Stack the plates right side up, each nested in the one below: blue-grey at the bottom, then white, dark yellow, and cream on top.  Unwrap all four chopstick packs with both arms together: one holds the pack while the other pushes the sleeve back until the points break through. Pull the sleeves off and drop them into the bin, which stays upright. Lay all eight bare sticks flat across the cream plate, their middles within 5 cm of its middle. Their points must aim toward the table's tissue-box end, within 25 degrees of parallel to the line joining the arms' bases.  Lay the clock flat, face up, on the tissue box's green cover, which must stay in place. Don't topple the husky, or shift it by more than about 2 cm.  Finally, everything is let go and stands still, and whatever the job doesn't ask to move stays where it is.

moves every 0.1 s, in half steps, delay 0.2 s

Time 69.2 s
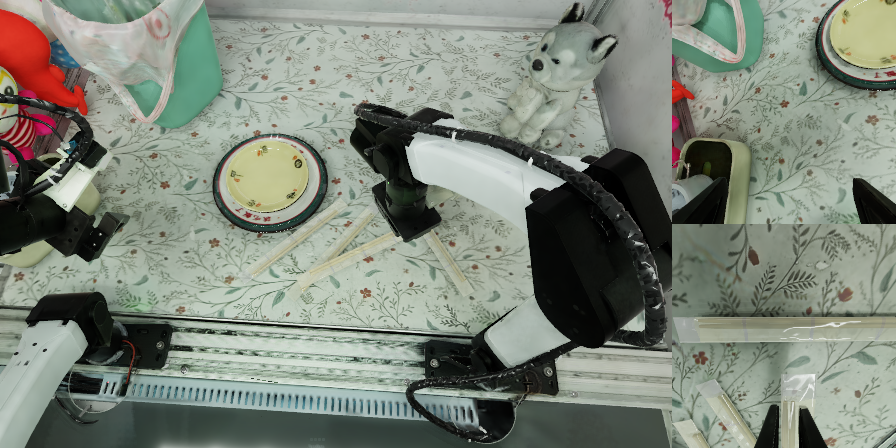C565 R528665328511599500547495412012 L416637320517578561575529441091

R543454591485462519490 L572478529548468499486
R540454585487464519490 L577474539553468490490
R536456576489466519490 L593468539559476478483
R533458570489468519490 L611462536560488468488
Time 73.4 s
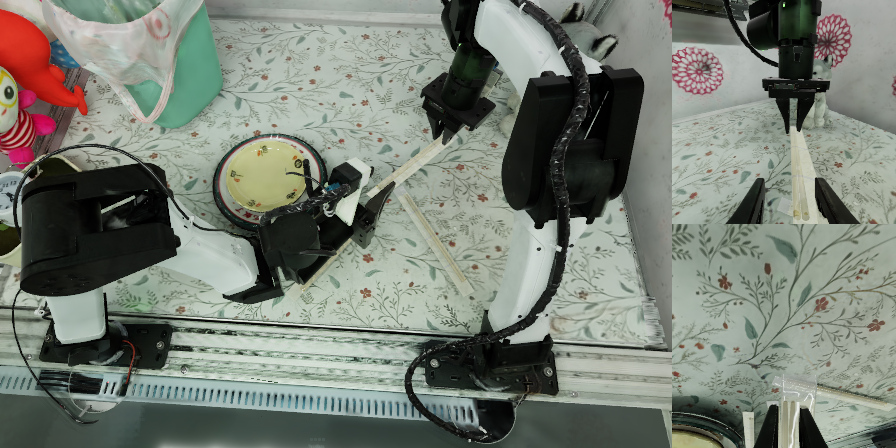C565 R543653361492599491572499431013 L515640334568499573573499432036

L506512496500504506500
L506512496500504506463
L506512496500504506463
L504508498500504504486
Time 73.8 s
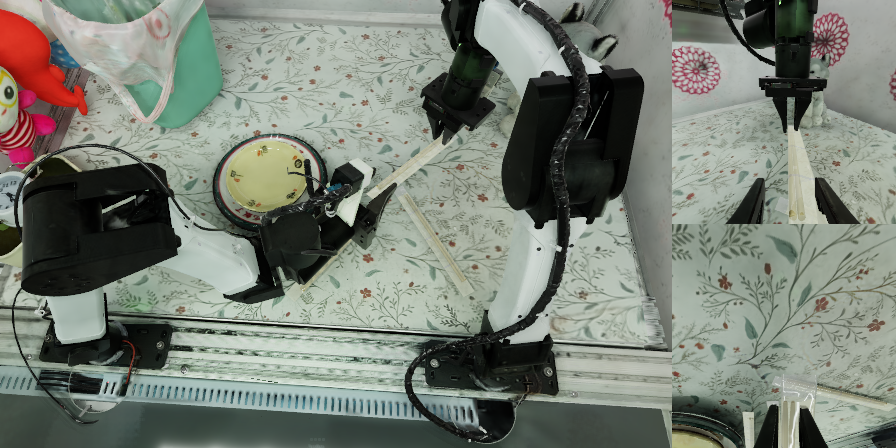C565 R543653361492599492572500430013 L515640333569500572572500431015

L502508500500502504488
L502508498500502504488
L502506498500502504488
R495496492 L502506498
R491494487 L502506498
R478490474 L502506498
R465486458 L500506498
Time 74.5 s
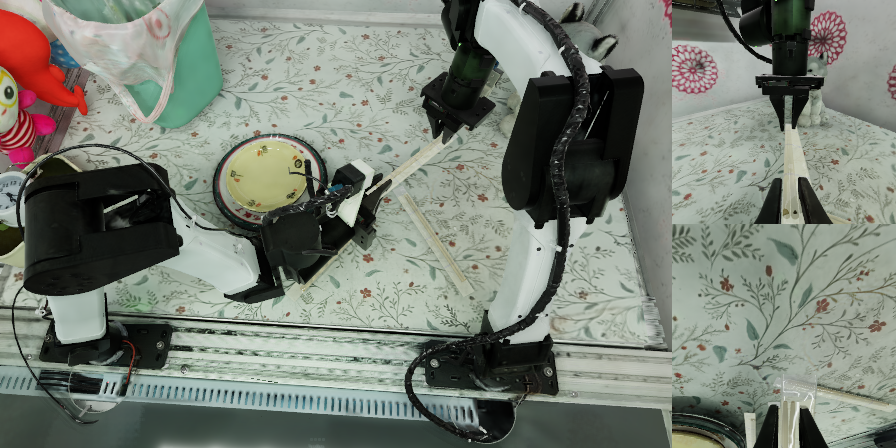C565 R543653361493599492571500430013 L516641334569500572572500431012

R450484443 L500506498
R441482438494500504490 L498508498
R437484432492500505490 L500508500
R428484423489498509490 L498510500
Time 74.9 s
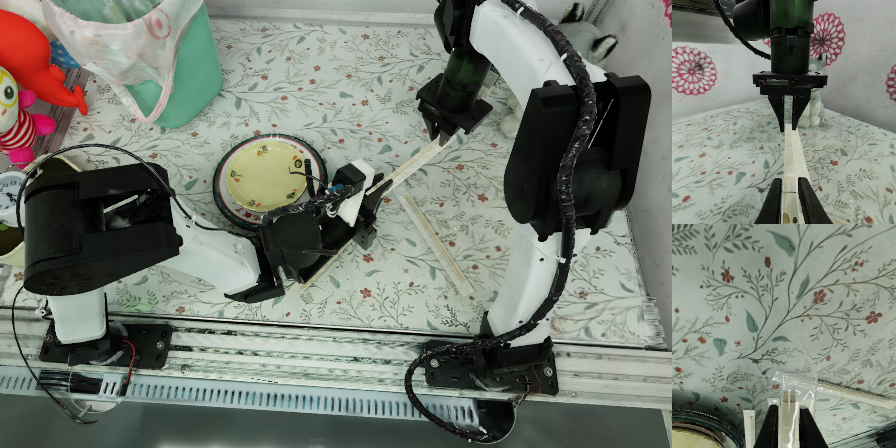C565 R541651358496600497571500430013 L516640333570499572572500430012

R422484417487498509490 L498512500
R430484421487500509490 L500510498
R443486430488500507490 L500510496
R449486436488502507490 L502510496
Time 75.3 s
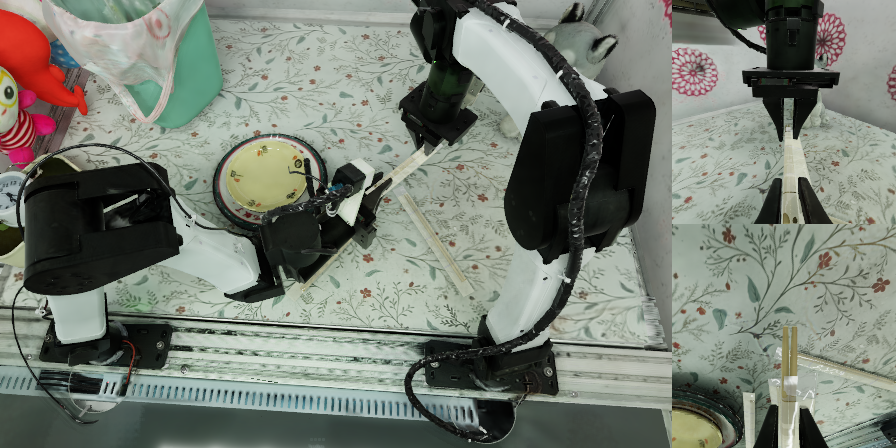C565 R532648350496600497572501430013 L515640334569499572572501431012

R460490447489502509490 L502508496
R469492456489502509490 L502508496
R475494464489502509490 L500508496
R478496468489500509490 L500506498
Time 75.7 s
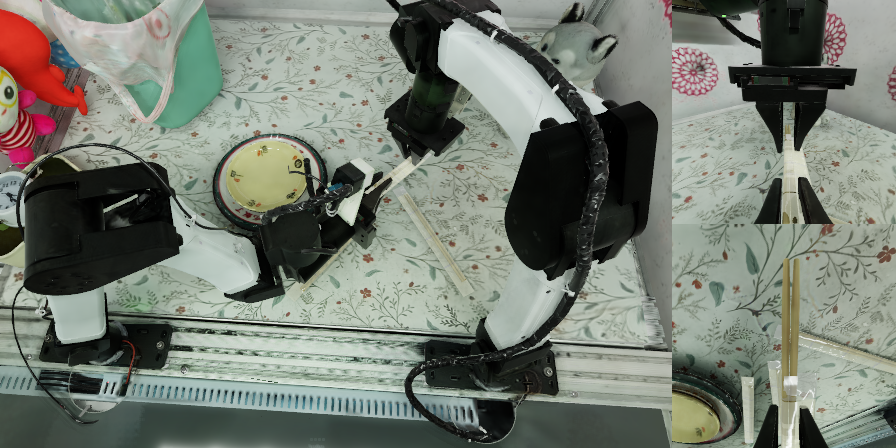C565 R528647346496600496572500430013 L515640334569499572572500431012

R480496469490500507490 L500506498
R482496471490500507490 L500504498
R482496471490500507490 L500504500
R482496473490500507490 L498504500
R484496475490500507517
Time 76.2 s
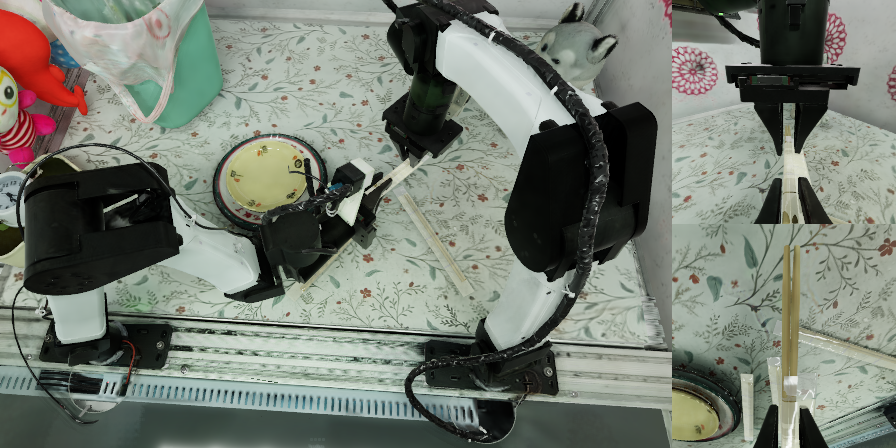C565 R527647345496600496572500430013 L516640334569500572572500431012

R491496481492500505517
R497498488496500502515
R506506504 L498472504503496488490
R511512511 L501456508505494482490
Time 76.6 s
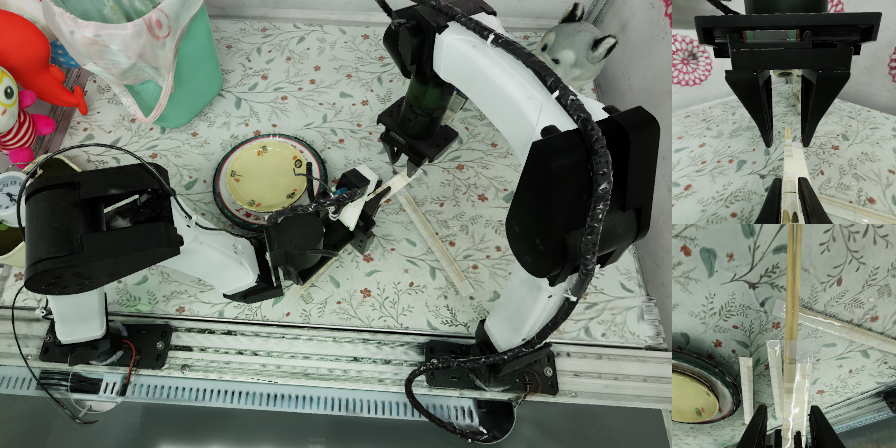C565 R523644340490599491572501431029 L515647333571509570570505429013

R511514511 L501456508505494482490
R511514511 L501456508505496482490
R509514511 L500458506505496482490
R513518517505502492500 L502464504505496486490
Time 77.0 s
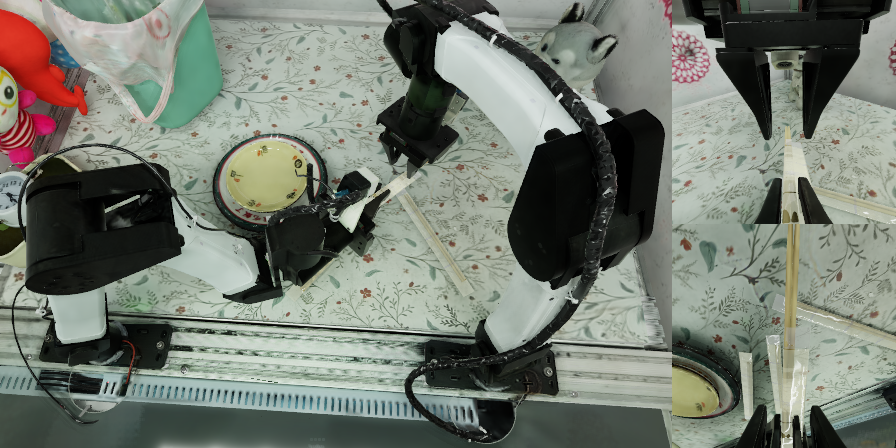C565 R523644340490599491572501431029 L515646333571508570570504429013

R518520523509500489500 L502472502503498488490
R533528540520500478500 L502482502502498494490
R546532555532500470500 L500492502
R559538570543500463500
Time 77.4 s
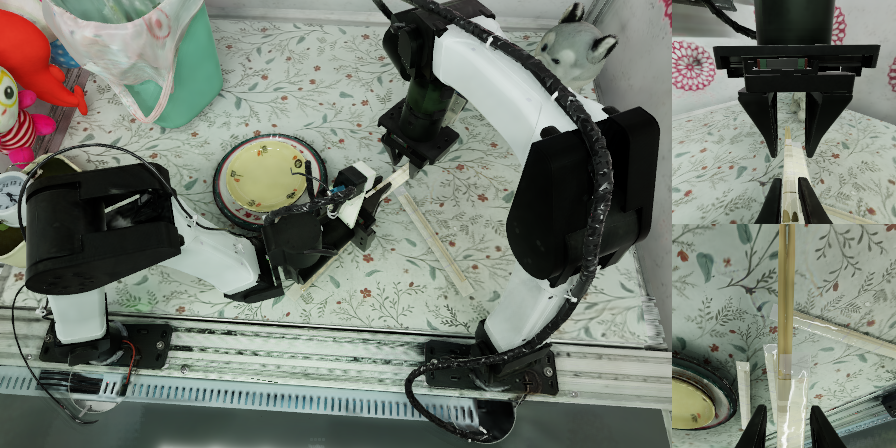C565 R526647342496600494572499431029 L515642334570502572572501430013

R566536581551500458500
R556520578548500464500
R543500569544500473500
R526484552533500484500
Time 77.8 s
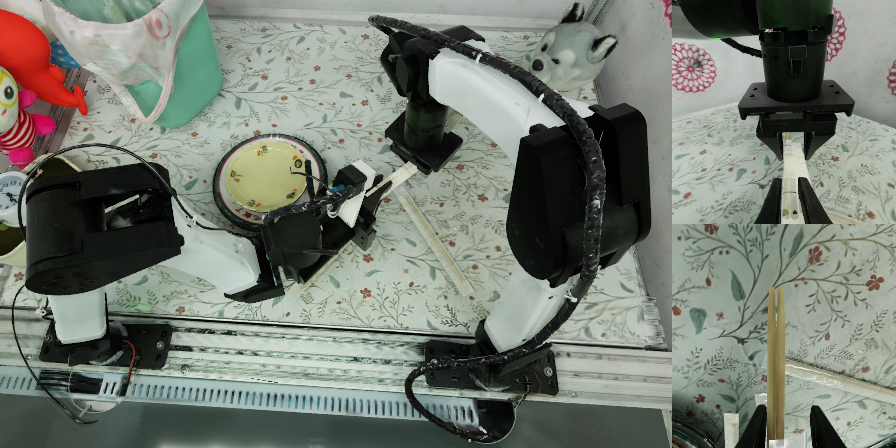C565 R534657349515599508572495431029 L516642334570501572572501430013

R515480537523500490500
R508476525518500497500
R505478518514500499500
R503478514512498499500
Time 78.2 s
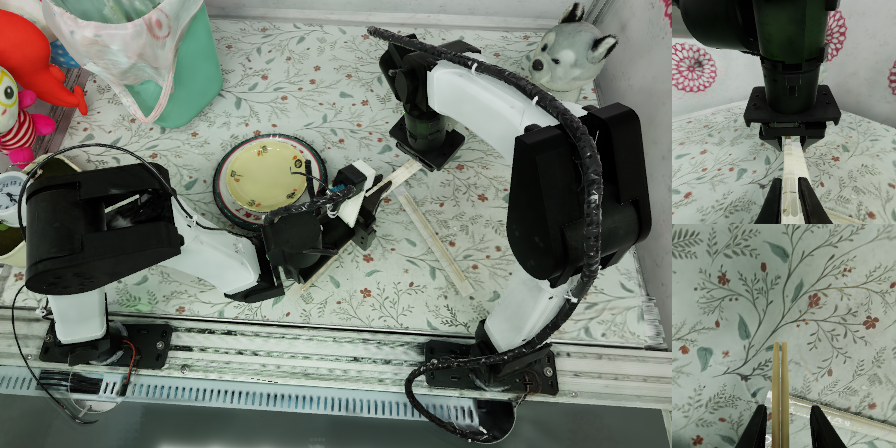C565 R537658354521596518572497430029 L516642334570502572572501430013

R505480512510498499500
R503482510508498499500
R502490506
R502498502
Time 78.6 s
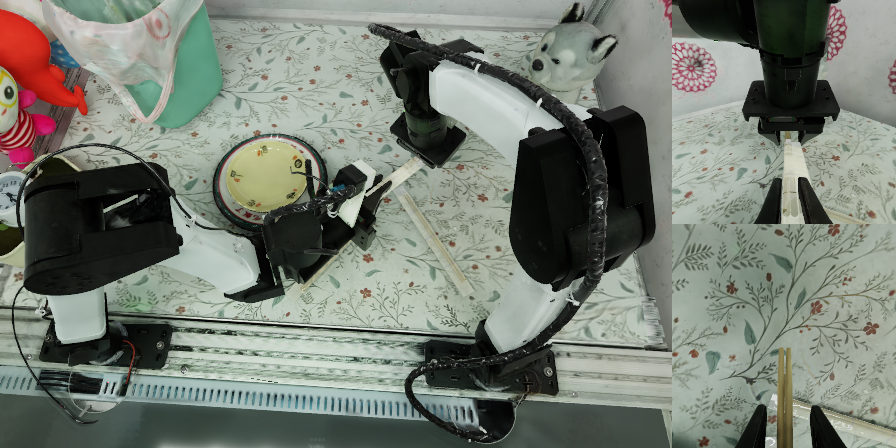C565 R537655355522595521572499430029 L516642334570502572572501430013

hold
R500500500500500500470
R500500500500500500470
R500500500500500500489
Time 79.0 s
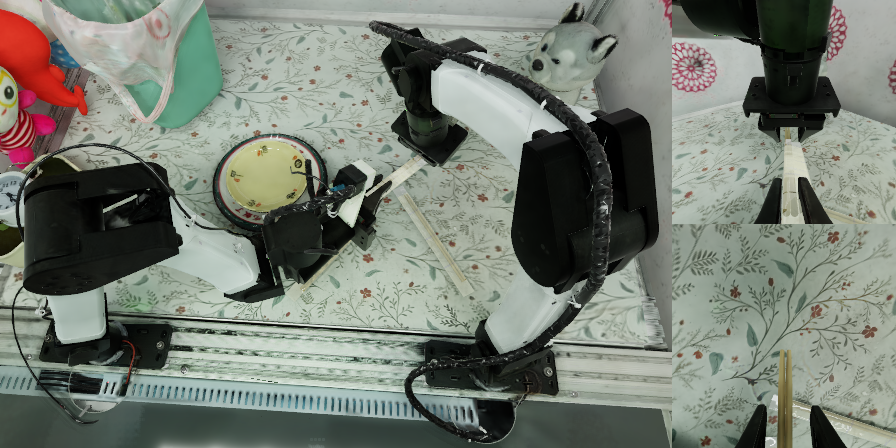C565 R538655355522595522572500431011 L516642334570502572572501430013

R500500498498500500492
R500500498498500500492
R500500498498500500492
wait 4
R504502504 L493498492
R511504509 L487494487
R522510522 L470488472
R529516534 L455484461
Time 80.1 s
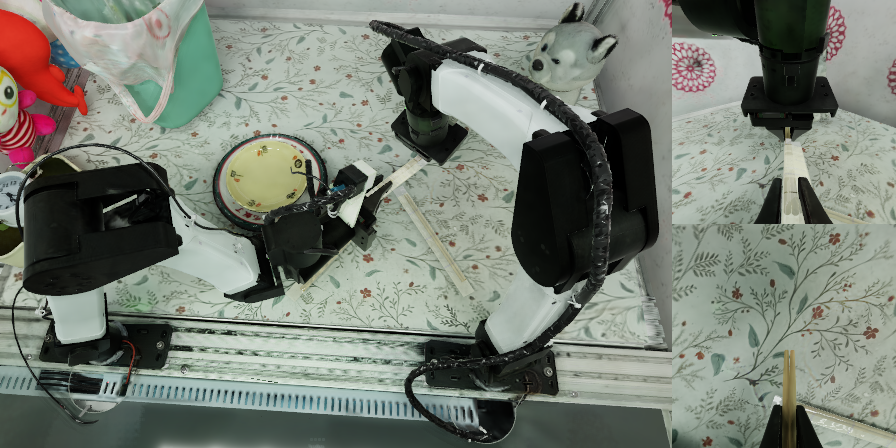C565 R538655356522595523572500430008 L516641333570502571571501430013

R529522542 L442482452
R527528546 L438484450
R528530550 L436486450
R530528556 L436488450
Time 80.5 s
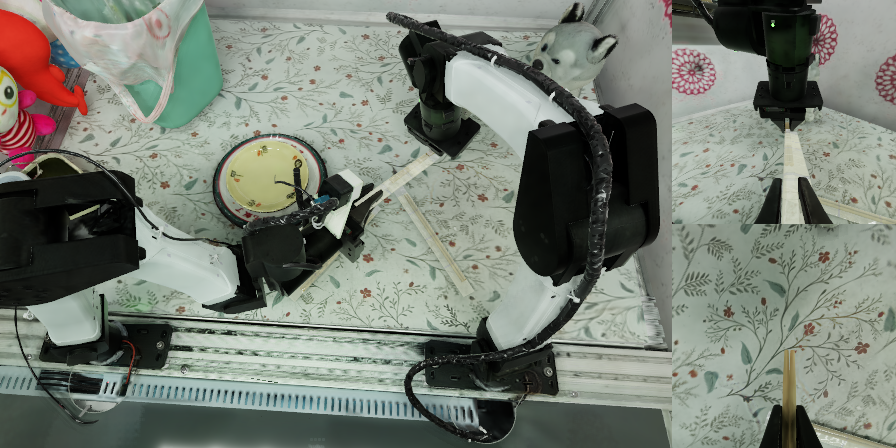C565 R544656359523595521571498429008 L509637325571501570570501429013

R532528560 L436492452498494504490
R535526564506498502492 L438496452498494504490
R535526564506498502492 L438498452498494504490
R533526564508496501492 L438500452498496506490
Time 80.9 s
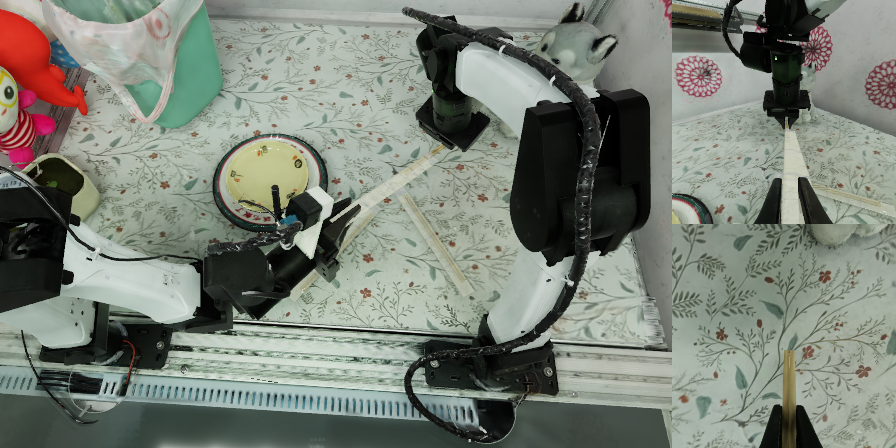C565 R550660365522596519571497430008 L501631316571499570570499429013

R524522556508496501492 L447508462499496508490
R516518549506496502492 L458512471499496508490
R499512536506494502493 L471520488499494512490
R486510525504490502493 L478528502499494514490
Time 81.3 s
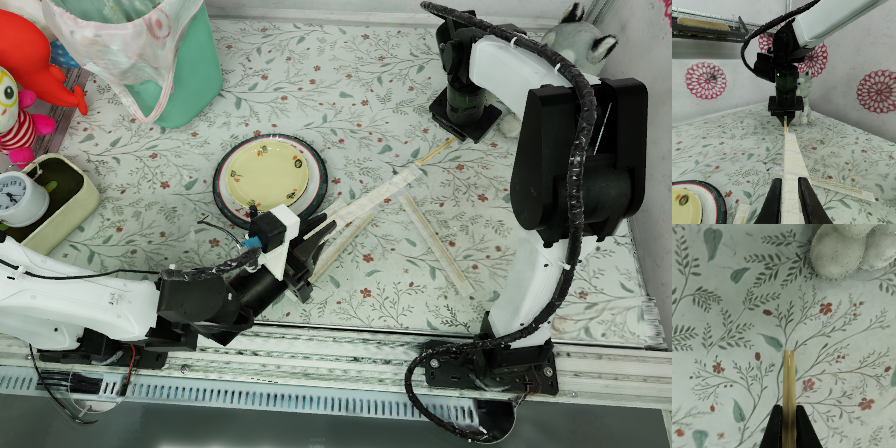C565 R556662371522595520571498430008 L493626308571497570570497429013

R449506512500470506493 L467502516499492516490
R416504506499450508493 L454476527501492516490
R370500499499422512493 L431440543501488516490
R337494494499404516493 L420424556500486522490
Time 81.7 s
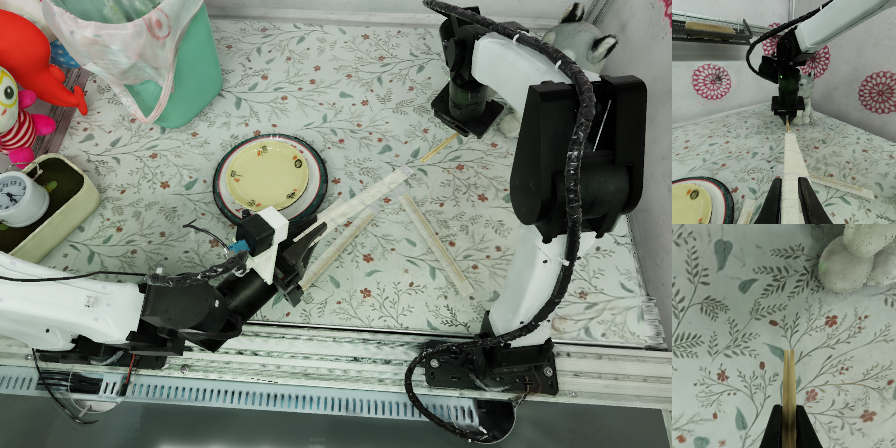C565 R554662372520596521577498436008 L489621309569497572572498431012

R325488487501394518493 L422430558498486528490
R325480487505390520493 L430442553497490536490
R331478486507392520493 L430462555493492543490
R335478488509394519493 L428468557491492545490
